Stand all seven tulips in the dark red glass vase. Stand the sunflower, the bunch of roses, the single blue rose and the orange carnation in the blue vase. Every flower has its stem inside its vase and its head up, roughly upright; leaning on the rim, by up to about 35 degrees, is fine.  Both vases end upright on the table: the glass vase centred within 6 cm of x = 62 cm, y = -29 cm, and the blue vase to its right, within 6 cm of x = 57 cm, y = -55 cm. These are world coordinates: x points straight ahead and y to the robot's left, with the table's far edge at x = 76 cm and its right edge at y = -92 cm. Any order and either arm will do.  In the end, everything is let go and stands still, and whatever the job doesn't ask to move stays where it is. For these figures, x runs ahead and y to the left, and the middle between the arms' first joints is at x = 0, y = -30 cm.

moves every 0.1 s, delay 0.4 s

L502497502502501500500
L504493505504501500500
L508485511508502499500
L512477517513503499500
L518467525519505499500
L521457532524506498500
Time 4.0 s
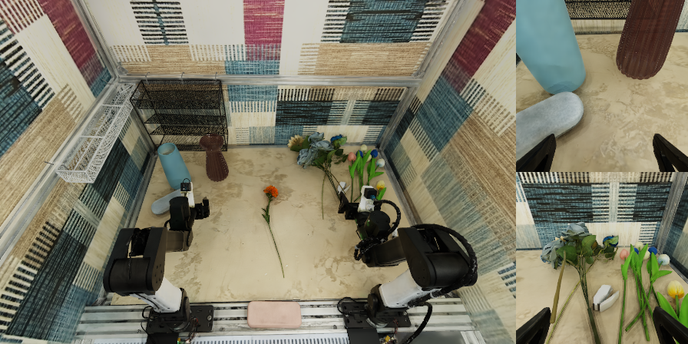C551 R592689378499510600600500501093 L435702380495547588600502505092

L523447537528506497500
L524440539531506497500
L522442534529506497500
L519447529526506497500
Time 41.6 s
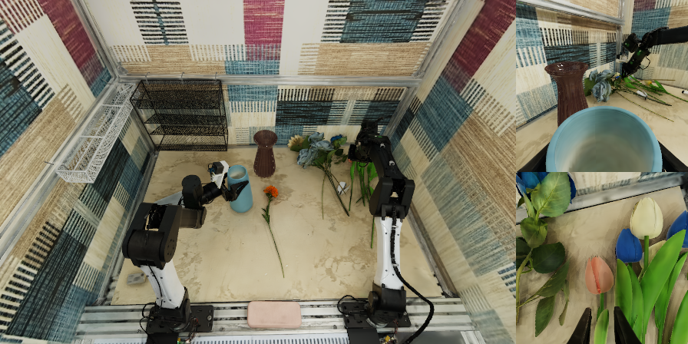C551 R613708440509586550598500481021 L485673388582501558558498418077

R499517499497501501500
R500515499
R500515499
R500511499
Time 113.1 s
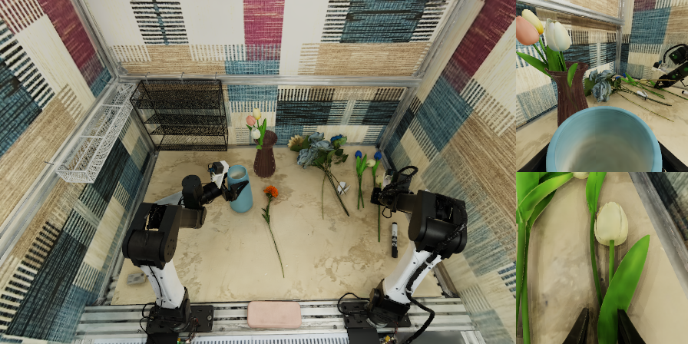C551 R630717395515575564597500477026 L485673388582501558558498418077

R500497507464501510506
R495511492459501512500
R489514480463500511500
R487510475469500510500
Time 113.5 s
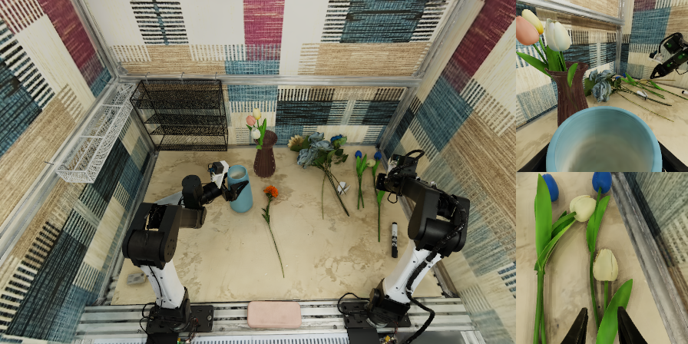C551 R634703406516576563597500476029 L485673388582501558558498418077

R485507471477499507500
R486504475484499505500
R487502479489499503500
R490500486492499502500
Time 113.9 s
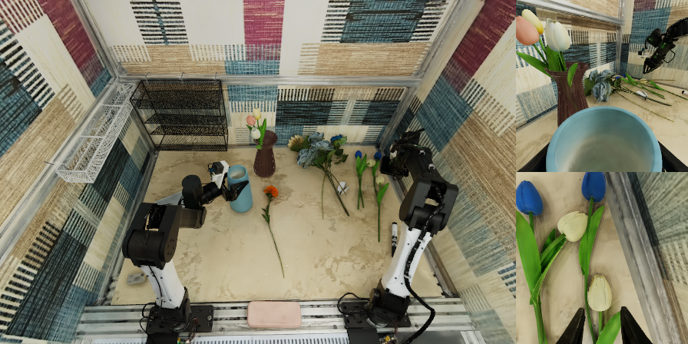C551 R638702414511590541597500474033 L485673388582501558558498418077

R491499491495498502500
R492498494496498501500
R494498496497498501500
R495498498
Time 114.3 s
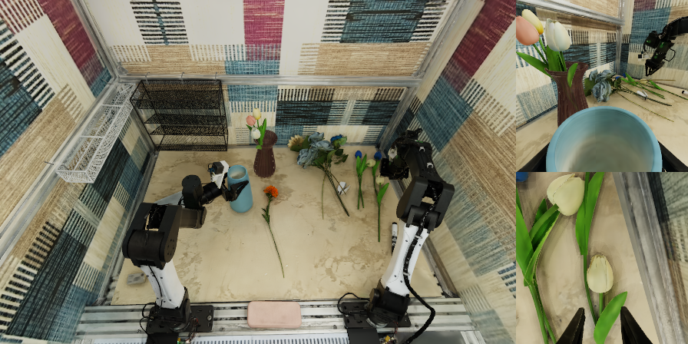C551 R636704410507595529596501473033 L485673388582501558558498418077

R498499499
R500502498
R500502499
hold
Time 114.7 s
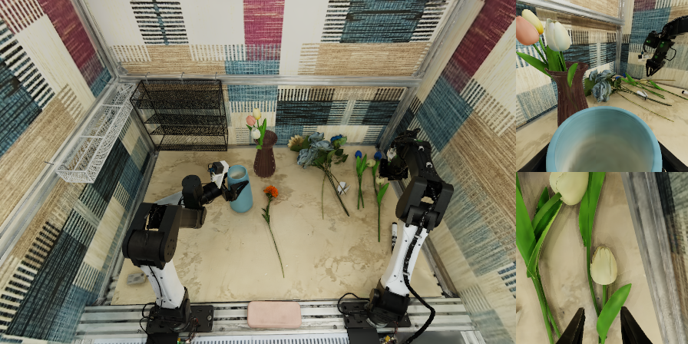C551 R635703408506596526597501474033 L485673388582501558558498418077

hold
R501502500
R501502499
R502503498500501500492
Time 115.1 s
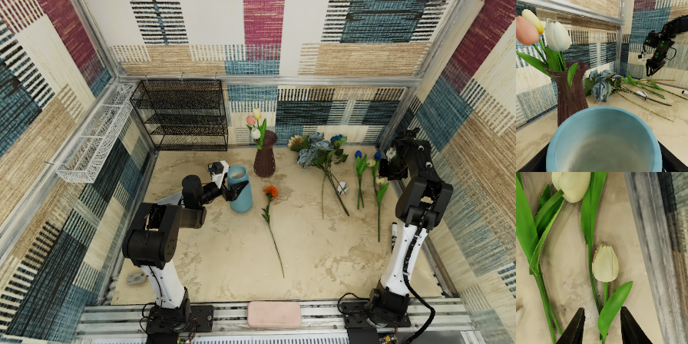C551 R634703408505597525597501474033 L485673388582501558558498418077

R501504497500501500492
R501507496499501500488
R501508496499502500492
R502512497499502501492
R502517496498502501495
R501523496496502501500
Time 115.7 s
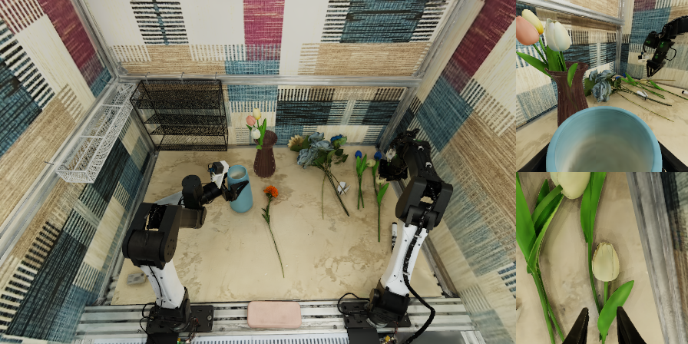C551 R634704407505597524597501475025 L485673388582501558558498418077

R502528496495502502500
R501527496495502502500
R501523496496502501500
R502514498
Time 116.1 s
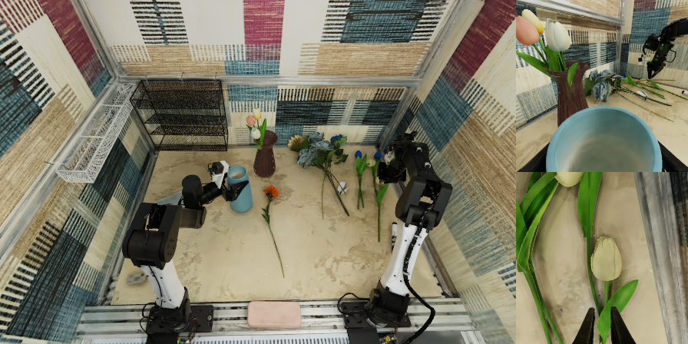C551 R634707406504598521597501475015 L485673388582501558558498418077

R502509499499501500500
R502507499
R502507498
R502505499
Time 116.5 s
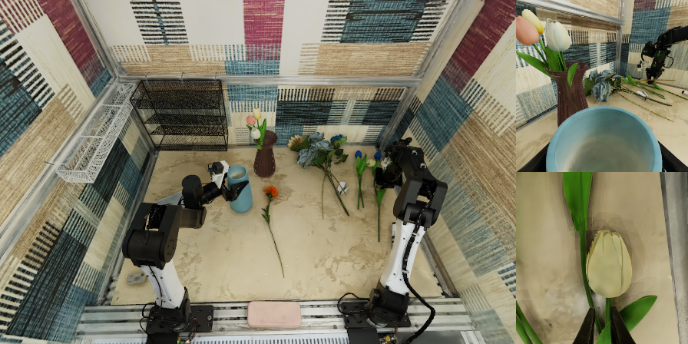C551 R633715404502599515597502475015 L485673388582501558558498418077

R502503499
R502503499
R502503499
R502503499
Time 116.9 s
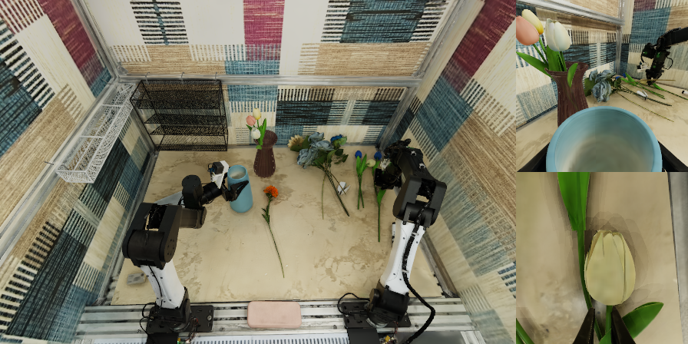C551 R633717404502599514597502475015 L485673388582501558558498418077

R502503498
R502502498
R501502498
R501501498
R501501498
R501501498499501501485
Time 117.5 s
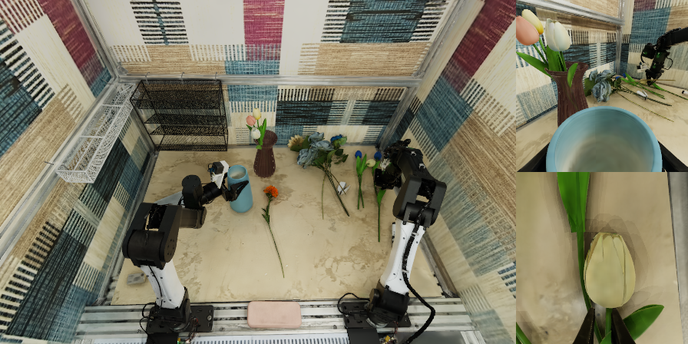C551 R633717404502599515597502475015 L485673388582501558558498418077

R501501498499501501485
R502501498
hold
hold
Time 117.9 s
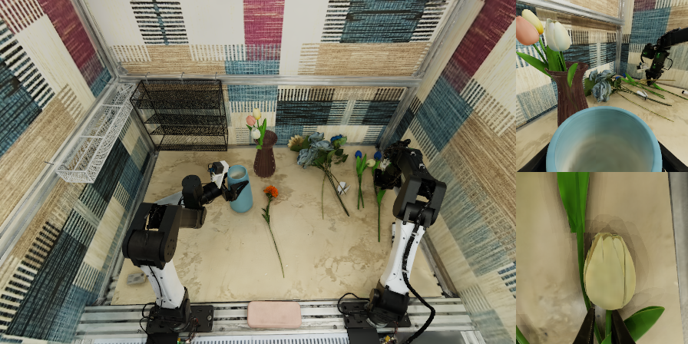C551 R633717404502599515597502475010 L485673388582501558558498418077

R498500500
hold
hold
R499499501
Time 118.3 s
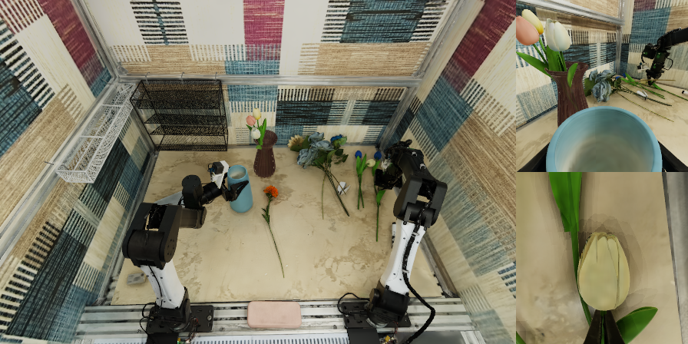C551 R634718404502599515596502473004 L485673388582501558558498418077

R499498501
R499498501
R499498502
R499499502
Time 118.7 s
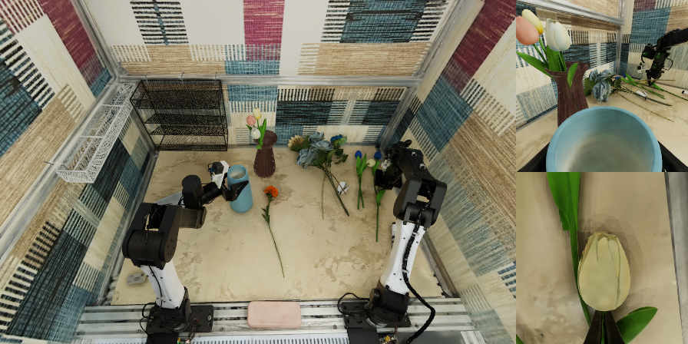C551 R634718404502599514596502473004 L485673388582501558558498418077

R499499502
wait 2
R500496501
R500493501502500499498
R501486502503500498498
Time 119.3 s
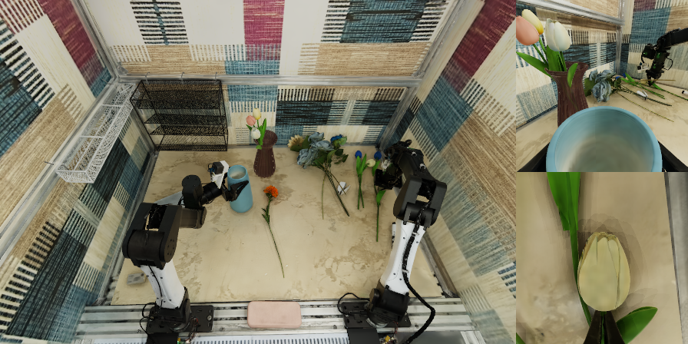C551 R634718404502599514596502473004 L485673388582501558558498418077

R501480503505500498498
R502469505507500497498
R502459506510500497498
R502450508512500496498
R503445508513500496498
